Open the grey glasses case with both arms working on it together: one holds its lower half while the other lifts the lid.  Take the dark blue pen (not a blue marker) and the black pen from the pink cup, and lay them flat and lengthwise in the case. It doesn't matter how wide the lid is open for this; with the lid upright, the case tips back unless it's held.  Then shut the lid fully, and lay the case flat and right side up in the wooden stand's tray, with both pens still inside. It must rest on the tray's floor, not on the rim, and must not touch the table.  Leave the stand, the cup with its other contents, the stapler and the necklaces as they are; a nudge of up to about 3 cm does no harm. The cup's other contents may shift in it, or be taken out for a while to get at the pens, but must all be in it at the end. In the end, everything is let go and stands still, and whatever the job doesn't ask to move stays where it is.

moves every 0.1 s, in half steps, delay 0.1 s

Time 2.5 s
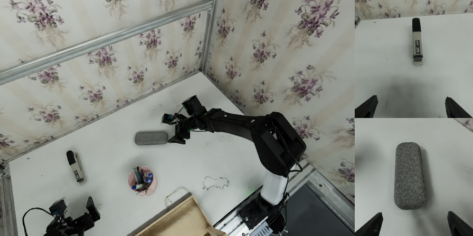C558 R487675336427568500501500600090 L406671261457551574588503548096

R482510487494492501500
R481514486494492501500
R482512487496492502500
R485506491496494502500
R485500493498494503500
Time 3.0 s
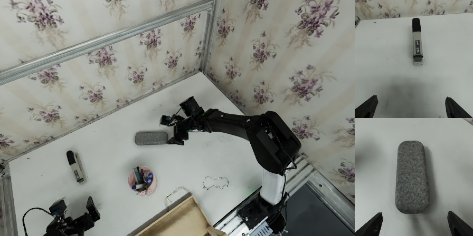C558 R486677334427569498499502600090 L406671261457551574588503548096

R487498494498494503500
R487498494498494503500
R487498494498494503500
R487498494498494503500
R487496494498494503500
R489498495498496503500
R494498494
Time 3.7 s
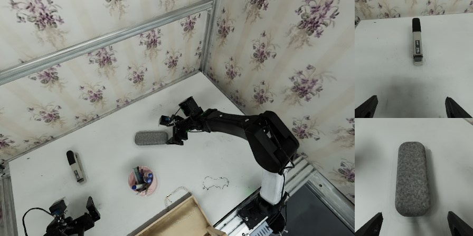C558 R485677334427568497497502600090 L406671261457551574588503548096

R496498495
R496498495
R496500495
R498500496
R497498498
R497500498
hold
R498500496
R497500498
R497500498
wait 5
R498496499
